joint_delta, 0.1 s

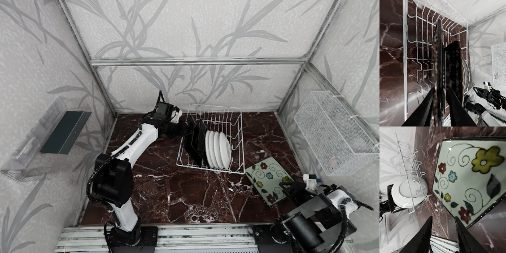R joints -66 65 31 -66 -49 -24, 164 -356 106, 65 42 -64, -42 -50 -76, 39. L joints -20 102 86 -35 30 -29, 407 70 211, 34 -65 -68, -15 -75 65, 25. Camera -114 66 876, 64 -1 -77, -1 -100 0

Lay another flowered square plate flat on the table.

R704409624439573634501 L495503488514495487499
